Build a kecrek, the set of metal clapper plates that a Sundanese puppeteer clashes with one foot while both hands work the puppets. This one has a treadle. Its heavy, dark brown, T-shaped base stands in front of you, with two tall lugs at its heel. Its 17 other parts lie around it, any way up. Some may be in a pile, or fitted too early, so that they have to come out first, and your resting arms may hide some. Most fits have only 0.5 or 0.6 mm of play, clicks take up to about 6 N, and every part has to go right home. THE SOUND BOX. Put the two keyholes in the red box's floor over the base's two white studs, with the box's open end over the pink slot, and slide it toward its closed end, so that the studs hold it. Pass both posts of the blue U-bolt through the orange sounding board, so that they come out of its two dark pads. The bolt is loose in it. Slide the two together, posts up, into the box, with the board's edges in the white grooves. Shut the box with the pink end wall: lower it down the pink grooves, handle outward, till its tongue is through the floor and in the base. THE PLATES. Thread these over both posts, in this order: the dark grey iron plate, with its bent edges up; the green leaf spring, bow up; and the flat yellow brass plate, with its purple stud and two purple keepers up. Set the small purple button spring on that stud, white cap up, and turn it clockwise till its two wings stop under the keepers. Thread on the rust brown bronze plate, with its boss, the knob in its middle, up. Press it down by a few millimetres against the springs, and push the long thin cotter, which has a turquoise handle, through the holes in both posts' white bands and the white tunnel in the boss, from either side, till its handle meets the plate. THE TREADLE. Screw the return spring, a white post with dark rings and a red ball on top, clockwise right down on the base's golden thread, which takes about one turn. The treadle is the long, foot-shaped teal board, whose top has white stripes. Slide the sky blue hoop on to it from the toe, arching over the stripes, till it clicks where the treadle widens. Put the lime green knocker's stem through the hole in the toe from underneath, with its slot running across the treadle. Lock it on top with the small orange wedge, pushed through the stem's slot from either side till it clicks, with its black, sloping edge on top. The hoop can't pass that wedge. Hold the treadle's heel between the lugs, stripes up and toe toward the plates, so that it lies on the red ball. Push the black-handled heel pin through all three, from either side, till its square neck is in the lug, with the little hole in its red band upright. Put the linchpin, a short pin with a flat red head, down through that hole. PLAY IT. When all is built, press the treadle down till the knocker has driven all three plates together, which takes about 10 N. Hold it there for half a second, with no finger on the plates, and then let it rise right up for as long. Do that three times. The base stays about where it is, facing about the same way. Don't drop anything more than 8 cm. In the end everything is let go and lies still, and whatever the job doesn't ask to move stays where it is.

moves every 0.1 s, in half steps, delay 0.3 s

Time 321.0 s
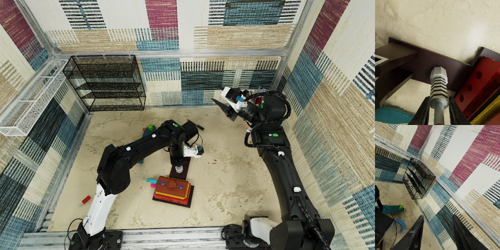C550 R521603375427495568558443559043 L483695355500600496504496400027

L502502504503664503500
L502502504502620501500
L502502504502574501500
L502502504500538500500
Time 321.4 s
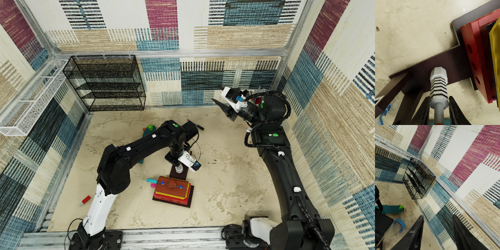C550 R521603375427495568558443559043 L484695356498600497433496426027

L502502504500520500500
L502502504500512500500
L502502504500508500500
L502502504
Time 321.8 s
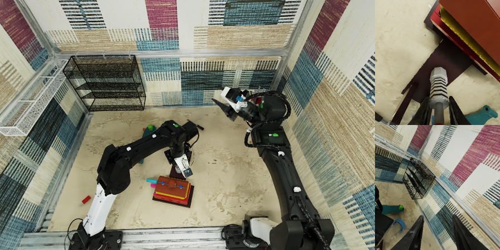C550 R521603375427495568558443559043 L484695356497600498411496455027

hold
hold
hold
hold
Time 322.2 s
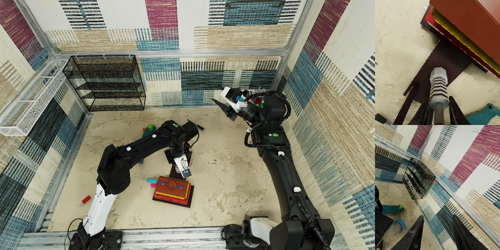C550 R521603375427495568558443559043 L484695356497600498408496461027

hold
L502500501501498498514
L502500501501498498512
L502500501501498498506
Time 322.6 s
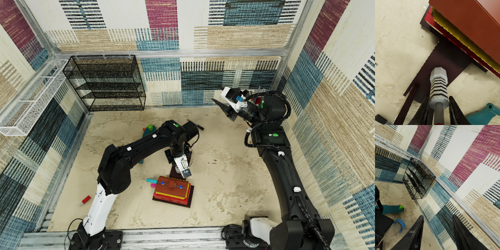C550 R521603375427495568558443559043 L485695356496600498408496461027

L498496499
L497496497
L495496496
L495498496
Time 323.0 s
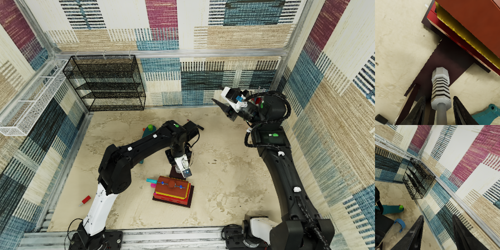C550 R521603375427495568558443559043 L485696356497600499408497461039

L496496499
L499494502498458499500
L500490503500418497500
L500490503500386497500
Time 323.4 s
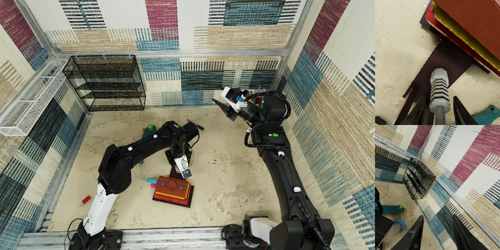C550 R521603375427495568558443559043 L485697356496600498408496461039

L500490503500370497500
L500490503500362497500
L500490503500358497500
L500490503497356497500
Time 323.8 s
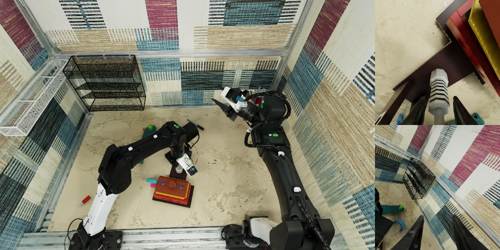C550 R521603375427495568558443559043 L484697356497600497422495438039

L500490503498356496500
L500490503500354497500
L502490501500354497500
L500490503500394497500
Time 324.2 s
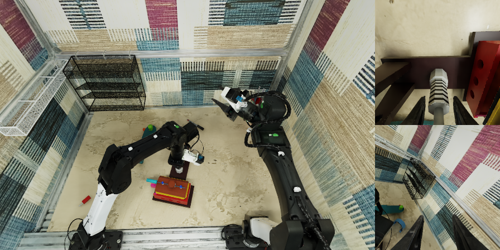C550 R521603375427495568558443559043 L484697356499600496485496401039

L500490503500434497500
L500490503500466497495
L502490501501482498495
L502490501501490498495
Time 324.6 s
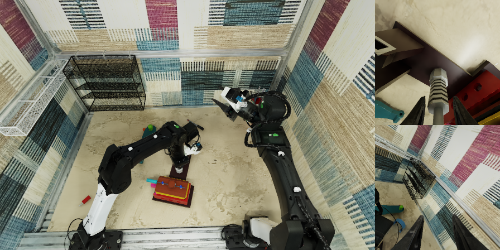C550 R521603375427495568558443559043 L483697355501600496544496411039

L500490503501494498495
L502490504501498498495
L502490504501500498495
L503490503503500497495
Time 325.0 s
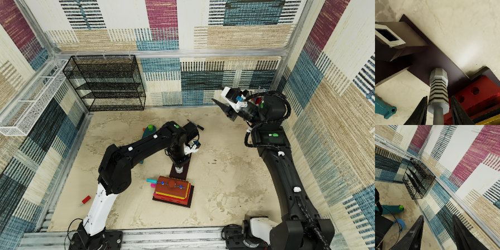C550 R521603375427495568558443559043 L483697355501600496554496416033

L502494504503500497495
L503496503501500498495
L502496501501502498495
L503496503501502498495
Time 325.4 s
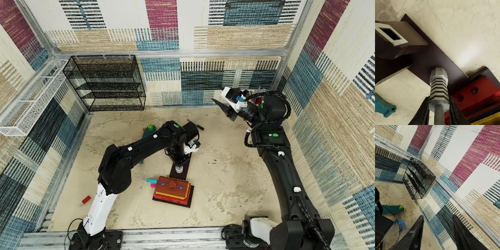C550 R521603375427495568558443559043 L483696355501600496555496416026

L503496503501500498508
L503498503
L503498503501536498500
L503498503501570498500
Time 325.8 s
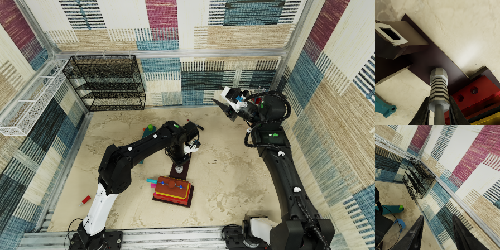C550 R521603375427495568558443559043 L483696355501600496555496416026

L503498503503600500500
L503498503504616498500
L503498503504624498500
L504498501504632498500
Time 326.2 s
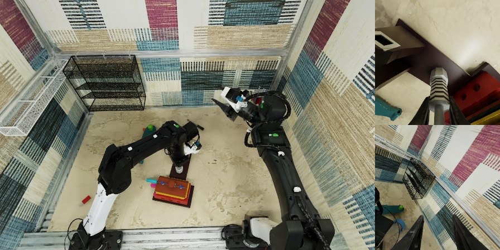C550 R521603375427495568558443559043 L483696355501600496546496411026

L503498500503640500508
L502498501504644501500
L502498501503608500500
L502498501503570500500
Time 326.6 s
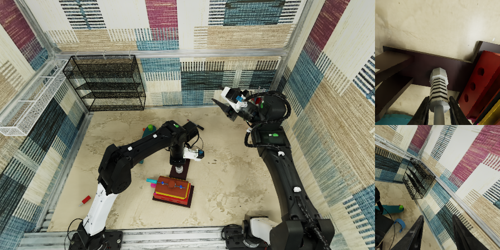C550 R521603375427495568558443559043 L484696356500600495499495400028

L502498501503538500500
L502498501503522500500
L502498501503518500500
L502498501503514500500
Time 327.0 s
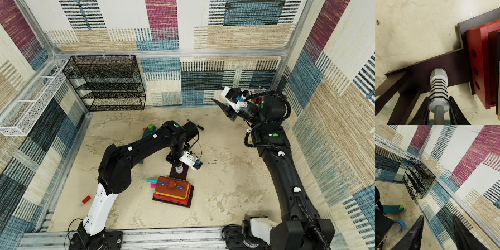C550 R521603375427495568558443559043 L484696356498600496449495414026

L500498503503512500500
L500498503503508500500
hold
hold
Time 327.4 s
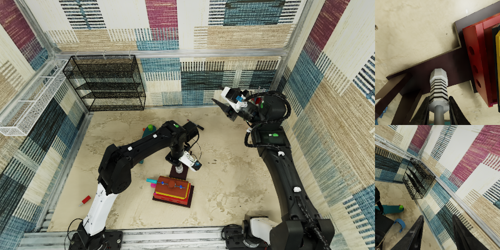C550 R521603375427495568558443559043 L484696356498600496443495418027

hold
hold
L498498499502518501500
L498498499502538501500
